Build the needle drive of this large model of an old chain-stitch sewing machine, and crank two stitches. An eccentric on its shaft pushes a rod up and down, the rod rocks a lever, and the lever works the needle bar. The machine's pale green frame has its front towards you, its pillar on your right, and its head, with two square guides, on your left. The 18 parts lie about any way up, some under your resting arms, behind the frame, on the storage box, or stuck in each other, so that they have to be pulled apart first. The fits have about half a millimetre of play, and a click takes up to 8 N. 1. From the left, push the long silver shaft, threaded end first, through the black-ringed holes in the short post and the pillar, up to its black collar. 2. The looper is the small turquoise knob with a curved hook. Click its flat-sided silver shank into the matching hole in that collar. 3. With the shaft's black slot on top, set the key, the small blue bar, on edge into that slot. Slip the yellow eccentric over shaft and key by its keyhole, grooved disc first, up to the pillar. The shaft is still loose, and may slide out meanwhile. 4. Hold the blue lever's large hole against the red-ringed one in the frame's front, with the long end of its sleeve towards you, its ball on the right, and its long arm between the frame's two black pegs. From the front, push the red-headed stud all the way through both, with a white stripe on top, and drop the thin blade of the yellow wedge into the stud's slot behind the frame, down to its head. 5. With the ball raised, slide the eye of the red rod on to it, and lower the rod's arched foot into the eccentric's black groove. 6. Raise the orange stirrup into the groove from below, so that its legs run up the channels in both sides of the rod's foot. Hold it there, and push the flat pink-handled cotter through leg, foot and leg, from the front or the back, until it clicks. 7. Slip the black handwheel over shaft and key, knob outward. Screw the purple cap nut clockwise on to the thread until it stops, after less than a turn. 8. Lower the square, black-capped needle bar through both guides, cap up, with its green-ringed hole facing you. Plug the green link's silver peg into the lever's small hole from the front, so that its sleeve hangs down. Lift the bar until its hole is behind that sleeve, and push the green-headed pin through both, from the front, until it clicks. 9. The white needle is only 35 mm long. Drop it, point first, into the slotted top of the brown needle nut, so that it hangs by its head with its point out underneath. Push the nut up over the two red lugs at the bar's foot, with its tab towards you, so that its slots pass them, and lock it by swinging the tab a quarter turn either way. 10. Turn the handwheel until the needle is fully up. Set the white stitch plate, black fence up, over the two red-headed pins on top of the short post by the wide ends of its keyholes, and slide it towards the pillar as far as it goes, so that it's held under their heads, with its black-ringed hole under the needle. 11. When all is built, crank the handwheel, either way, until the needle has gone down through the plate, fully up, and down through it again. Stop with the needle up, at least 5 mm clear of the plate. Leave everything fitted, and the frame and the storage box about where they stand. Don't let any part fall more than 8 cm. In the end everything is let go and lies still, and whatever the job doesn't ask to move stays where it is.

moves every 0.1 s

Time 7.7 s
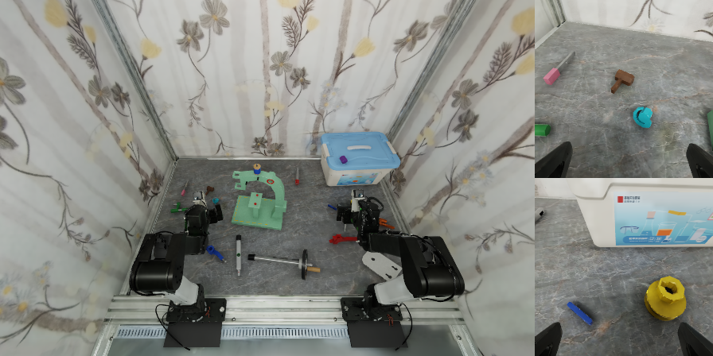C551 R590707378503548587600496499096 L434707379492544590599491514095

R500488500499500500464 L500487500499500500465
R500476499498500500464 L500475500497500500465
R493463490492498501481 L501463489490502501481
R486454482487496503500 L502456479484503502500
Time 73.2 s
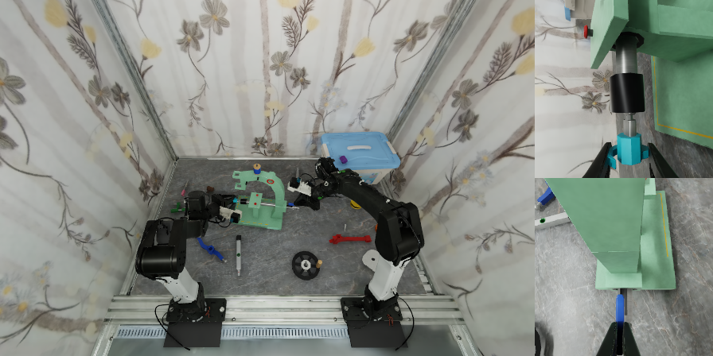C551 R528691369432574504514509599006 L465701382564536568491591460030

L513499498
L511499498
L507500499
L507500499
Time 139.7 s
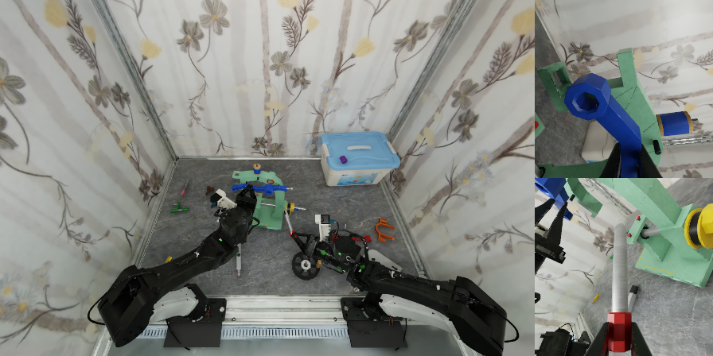C551 R522684331420520557547580538018 L484656367514502599519402499014

R478461482496513526490
R477460485494515526490
R483460493496514524490
R480452498496516525490
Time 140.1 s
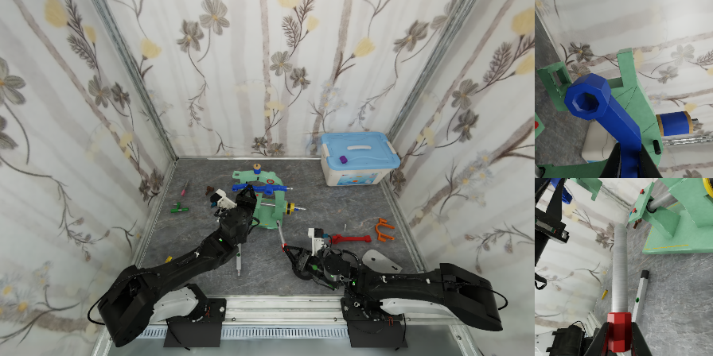C551 R516687322424521561545585528018 L484656367514502599519402499014

R474442499495517527490
R466433497494516529490
R466431501492516529490
R471432511491518527490
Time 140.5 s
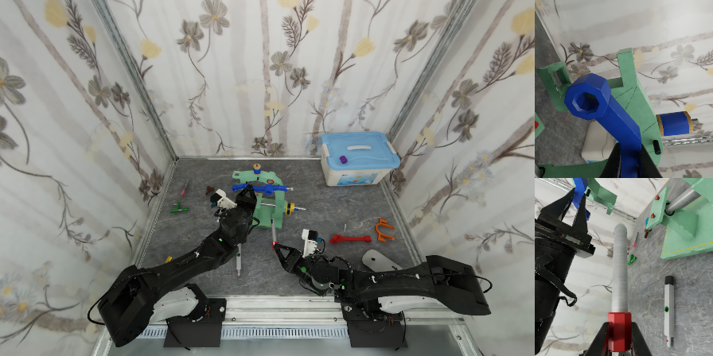C551 R506676320429514569535592517018 L484656367514502599518402499014

R475438514490517524490
R483452511492513519490
R487458510493511516490
R487463508494509514490
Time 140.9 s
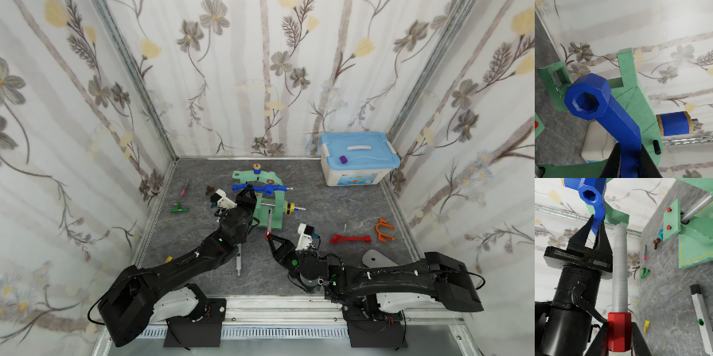C551 R501667323437513577528596506018 L484656367514502599518402499014

R485462508494508515490
R485462506495507515490
R489468504497506514490
R491471506498505513490
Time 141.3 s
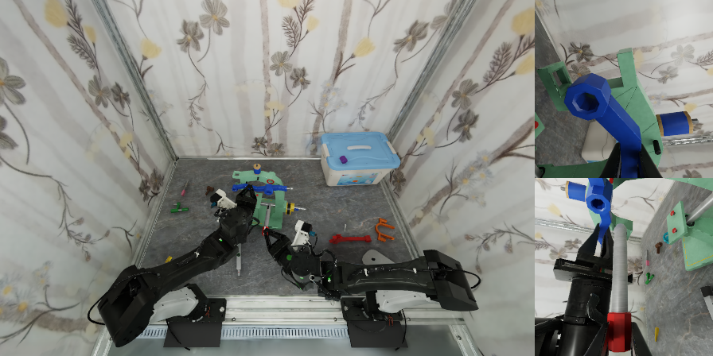C551 R499663325442515580524597500018 L484656367514502599518402499014

R492473507498503512490
R492472508499503512490
R492469509499502513490
R492470511499503513490
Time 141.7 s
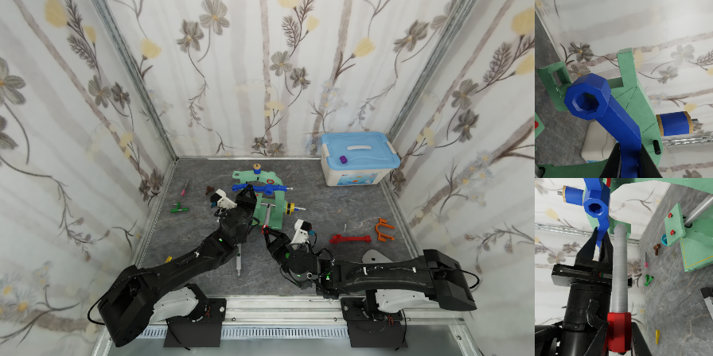C551 R499662327444516581524597497018 L484656367514502599518402499014

R492471510499502513490
R491471507500501513490
R490472504501500513490
R490472502501500513490
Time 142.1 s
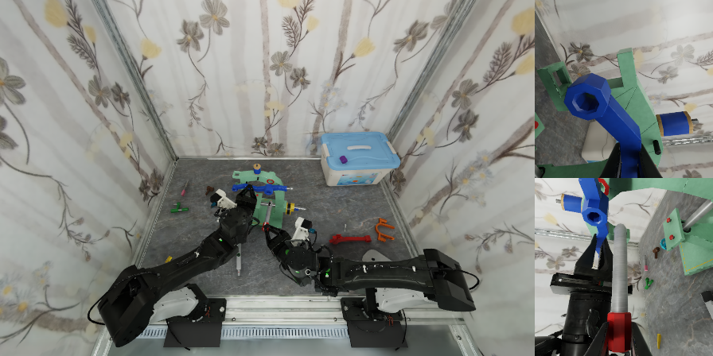C551 R499662328445517582524597496018 L484656367514502599518402499014

R490472501501500513490
R490470501501500513490
R491470502501500513490
R492473501501500512490
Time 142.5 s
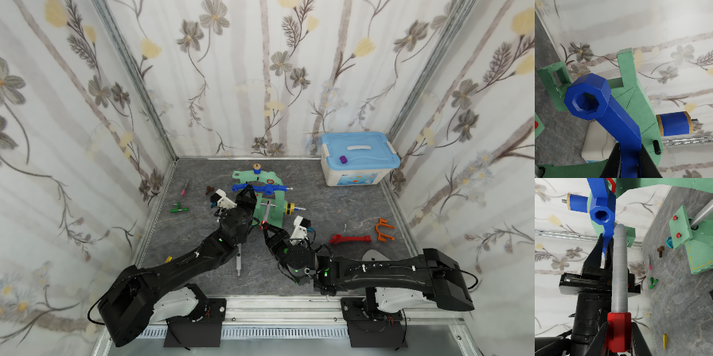C551 R497659329445515582520598496018 L484656367514502599518402499014

R495481501501500509490
R497489500501500506490
R498494500501500504490
R499496500
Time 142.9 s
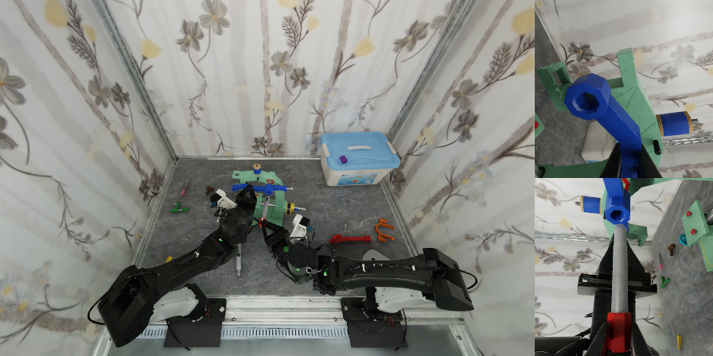C551 R496655329444510582513599497018 L484656367514502599518402499014

R500498500
hold
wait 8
R501502503 L501499502501500501490
R501501505 L501498503502500503490
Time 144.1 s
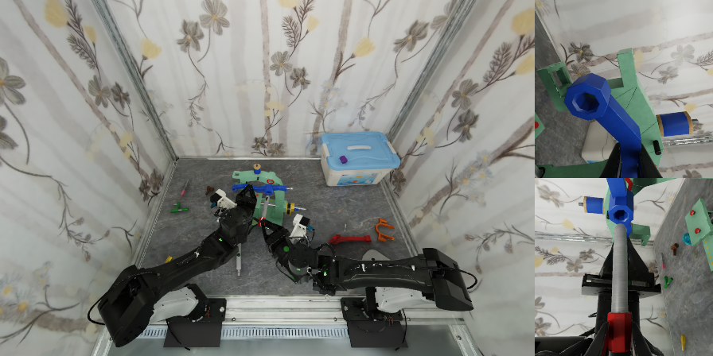C551 R496655329444509582512599497018 L484656367514502599519402499014

R501501507 L502498505502500503490
R501501508 L502497506
R500501508 L502496507
R500501508 L503494507
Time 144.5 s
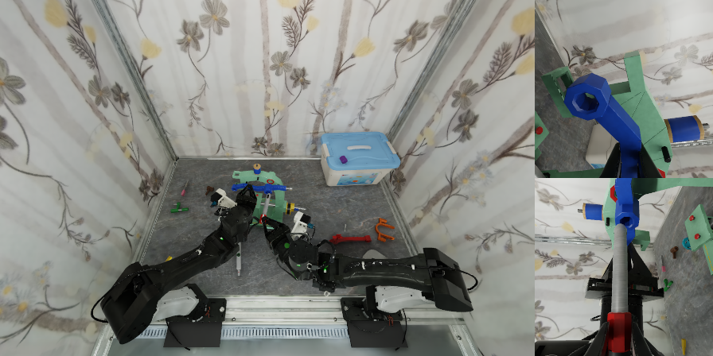C551 R497655332445509583512599496018 L484658369512503599521402500014

R500501507 L504492508
R499501507 L505490508503501499490
R499501507501498498490 L505489508503501499490
R499501508 L505490508503502499490
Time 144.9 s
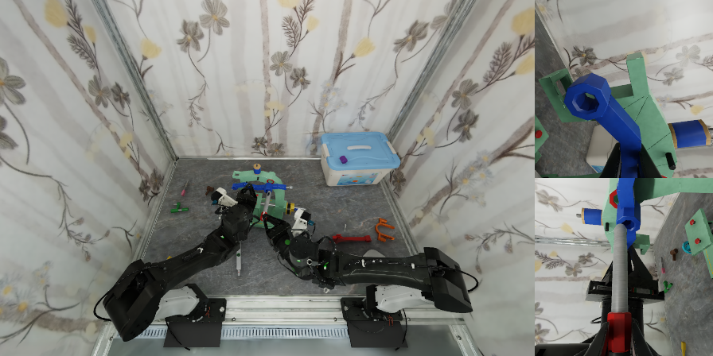C551 R498655334445510583512599496018 L484658370512503599521402501014

R499501505 L505490508503502499490
R498501502 L505490507503502499490
R498501500 L505489507503502499490
L505489507503502499490
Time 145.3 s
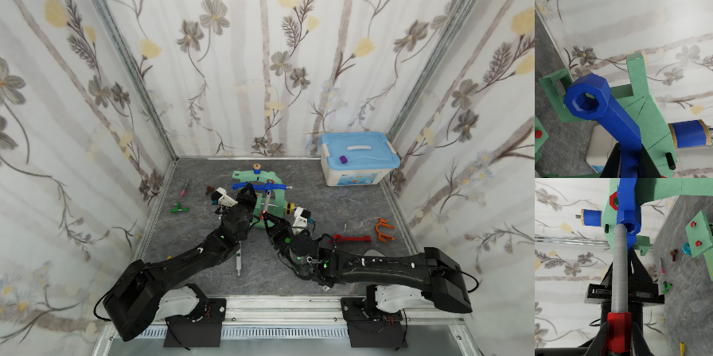C551 R498655335444510582513599497018 L484658370512503599521402501014

L505489507503502499490
L505490507503502499490
L505489507503502499490
L505490507503502499490
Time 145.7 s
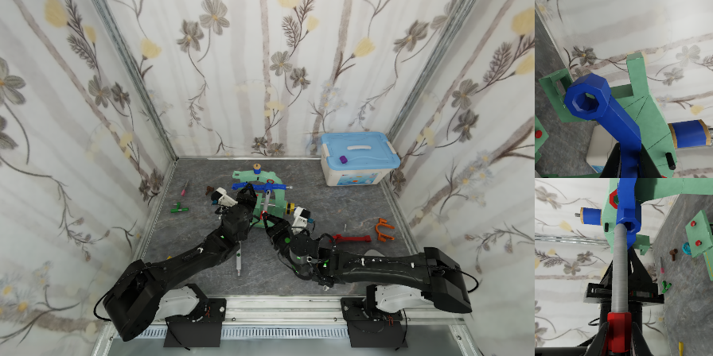C551 R497655335443510582514599497018 L484658370512503599521402501014

L505489507503502499490
L505490507503502499490
L505490507503502499490
L505489507503502499490
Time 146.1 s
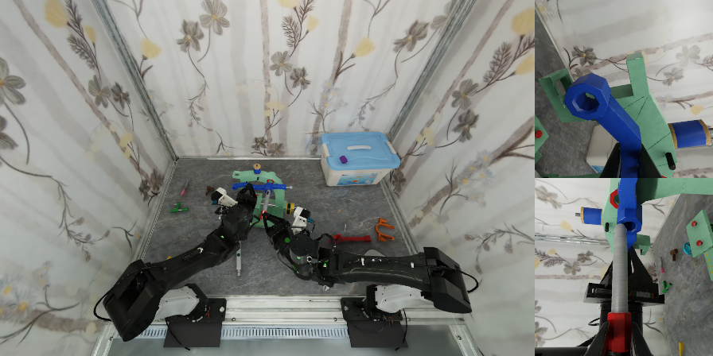C551 R497655335443510582513599497018 L484658370512503599522402501014

L505490507503502499490
L505489507503502499490
R500501499 L505488505503502499490
R500500498 L505487502503502499490
R500501497 L504486499503502500490
R500500496 L504486498503502500490
R500501497 L504486498503502500490
L504486498503501499490
L504486498503501499490
L504486498503501499490
L502486499503501499490
L501490499
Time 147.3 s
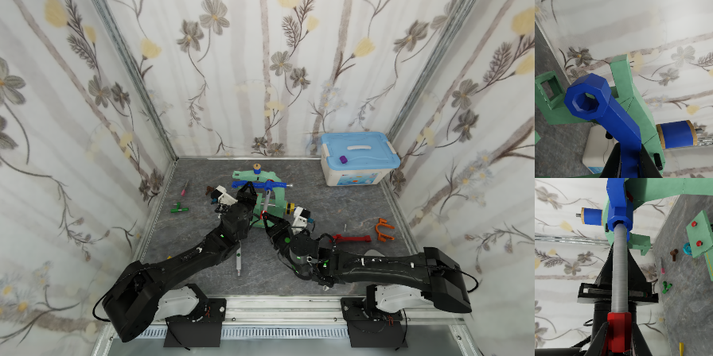C551 R497655335444510582513599497018 L484655370512501599521402498014

L501497499
L501503499
L501504500
L501504500
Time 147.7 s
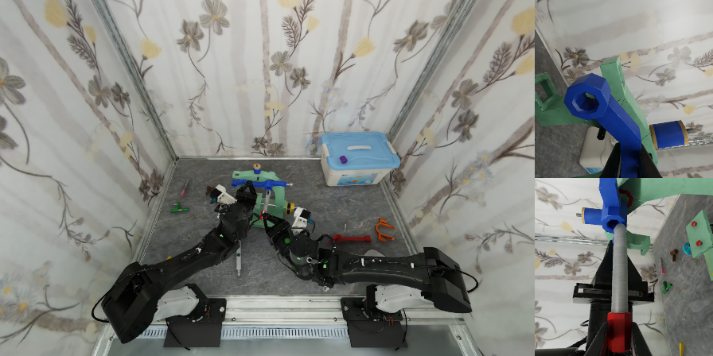C551 R497655335444510582513599498018 L484654370513500599521402497014

L501504500
L501504500
L500504500
L500504500
L500504500
L500504500
L500504500
L501504501
L503503503500501500490
L503503504
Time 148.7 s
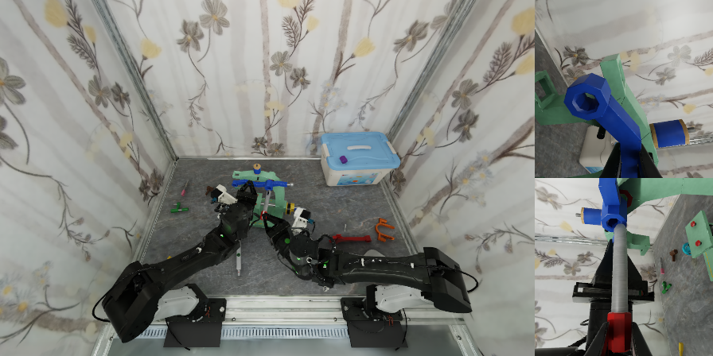C551 R497655335444510582514599497018 L485654370513500599521402497014

L502503505
L500503505
L499503505500499500490
L498502505
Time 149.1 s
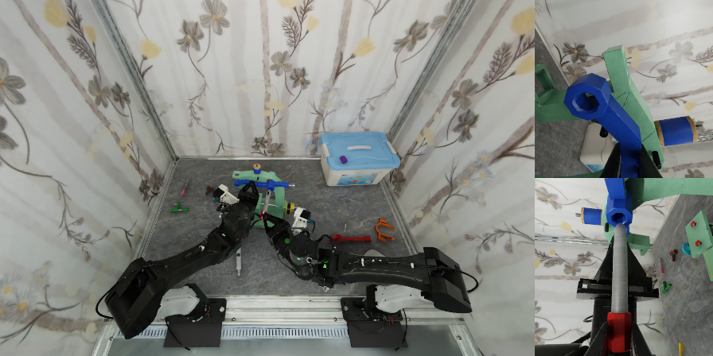C551 R497655335444510582514599497018 L486655371515500599521402497014

L497501504
L496499503
L496498503
L496499503
L497498502
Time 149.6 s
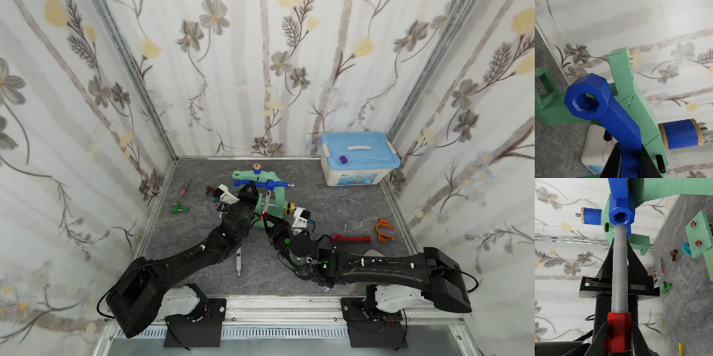C551 R497655335444510582513599497018 L485656372514501599521402498014

L498499501
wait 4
R501500503499499499490
R502501506499498498490
R502500505
R503498507499498499490
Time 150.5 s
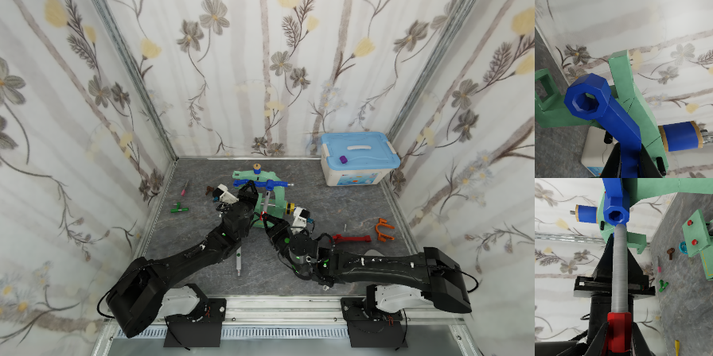C551 R497657335443512581516599496018 L485656372514501599521402498014

R504496508500498499490
R505494508
R504492506
R503492503
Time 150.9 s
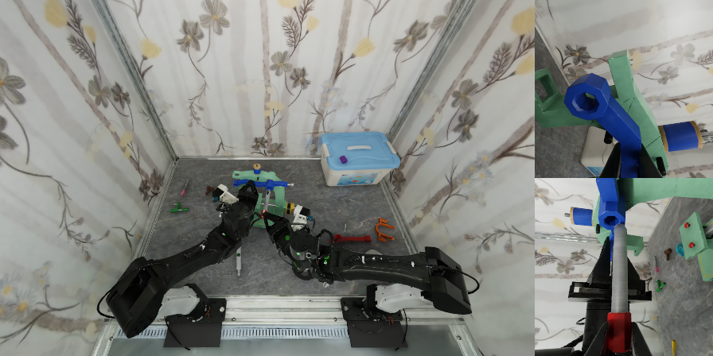C551 R498657337442513580517598496018 L485656372514501599521402498014

R502492502
R503492502
R503492502
R503492502
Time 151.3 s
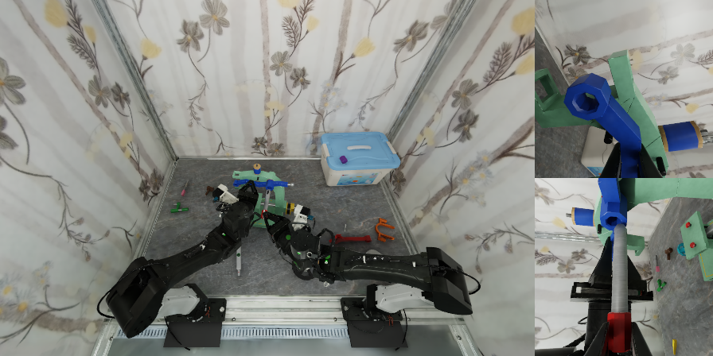C551 R498657337442513580516599496018 L485656372514501599521402498014

R502494502
R500496501
R499498500
R499498500
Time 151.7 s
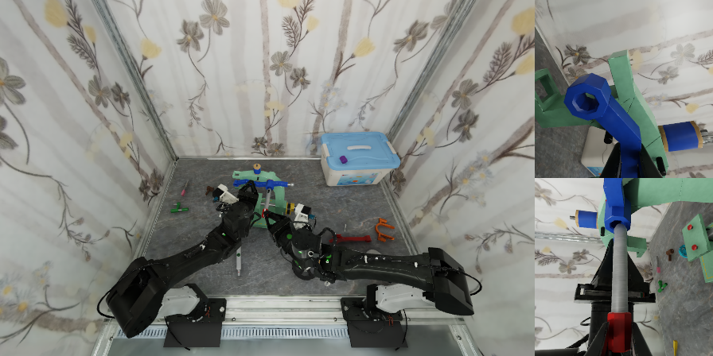C551 R498656337442513580516599496018 L485656372514501599521402498014

R499498500
R499498500
R499498500
R499498500
R499498500
R499498500
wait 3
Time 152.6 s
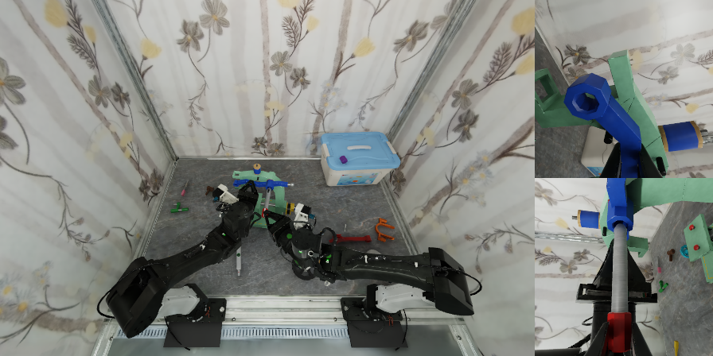C551 R498655337442512580516599497018 L485656372514501599521402498014

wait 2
R499500501
R499500503
R499500502
R499501502
R500503502
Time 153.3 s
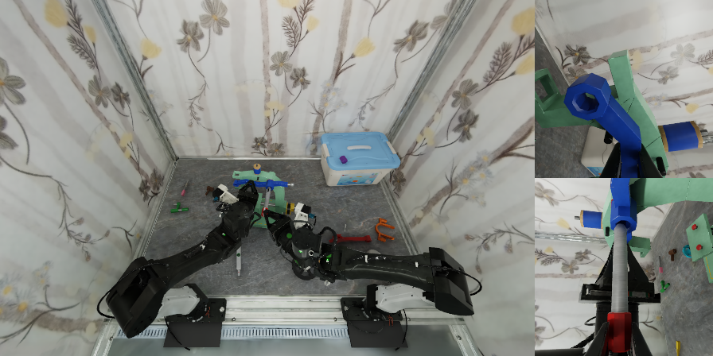C551 R498655338441512580515599497018 L485656372514501599521402498014

R500503502
R500503502
R500503501
R499503501
R499503501
R499503501
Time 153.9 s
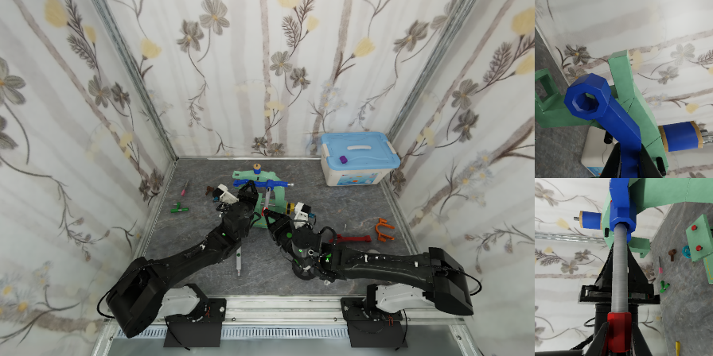C551 R498655338441512580516599497018 L485656372514501599521402498014

R500502500
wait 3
R500501502
R501500504
R501501503
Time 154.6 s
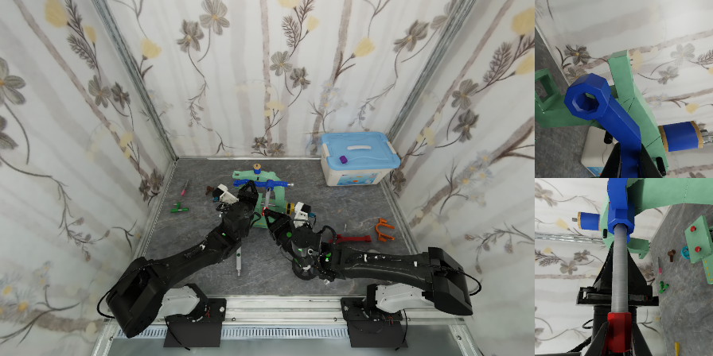C551 R498655339442512580516599497018 L485656372514501599521402498014

hold
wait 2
R499500502
R500500504
R500500504
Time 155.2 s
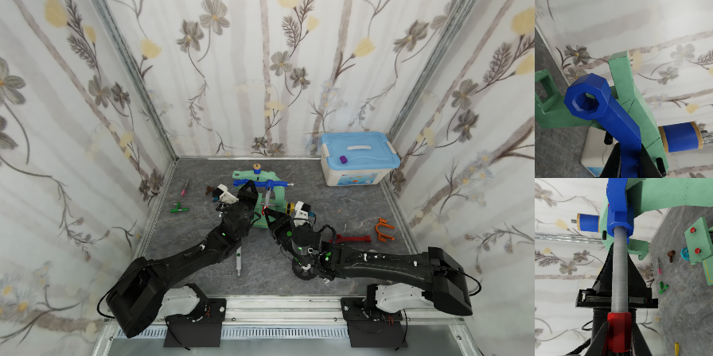C551 R498655339442512580516599497018 L485656372513501599521402498014

R500500502
hold
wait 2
R501500506
R502500512
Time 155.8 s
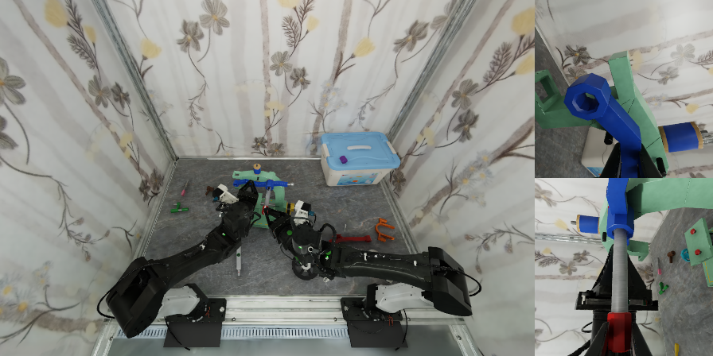C551 R499655340441512580516599497018 L485656372514501599521402498014

R502500511
R501499511
R501499509
R501499510
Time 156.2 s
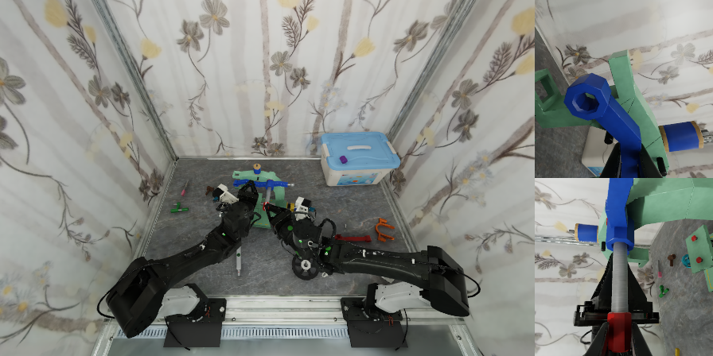C551 R499655344441512580516599497018 L485656372514501599521402498014

R501499510
R501500510
R502499511
R502500511
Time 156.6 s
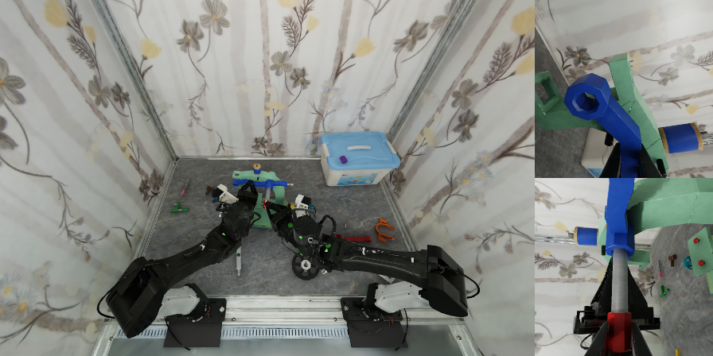C551 R499655346441512580516599497018 L485656372513500599521402498014

R502500509
R501501506
R501501503
R500501502
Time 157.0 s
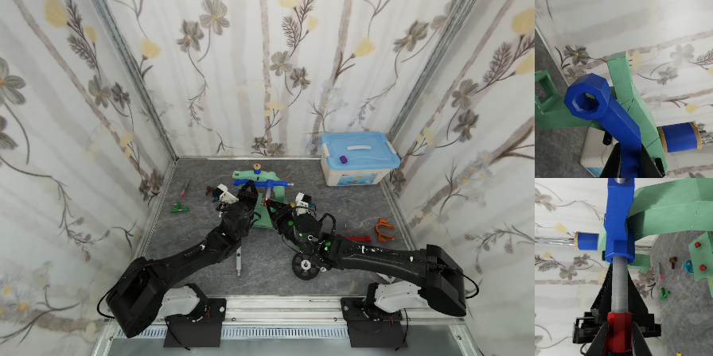C551 R500655347441512580516599497018 L485656372514500599521402497014

R501501502
R500501502
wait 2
R501501506
R502501510
R502501514
R503501518
R503501518
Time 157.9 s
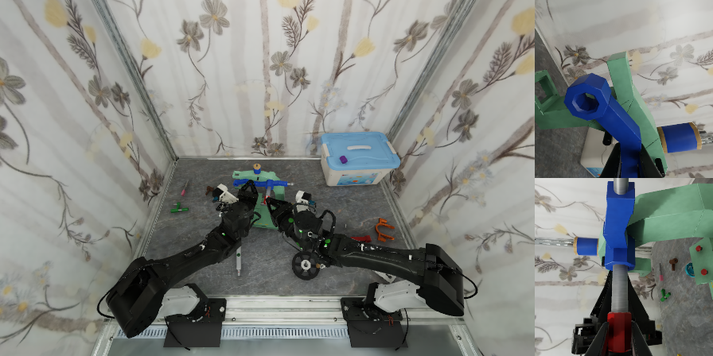C551 R500655350441512580516599497018 L485656372513500599521402497014

R503501521
R503501520
R503501519
R504501520
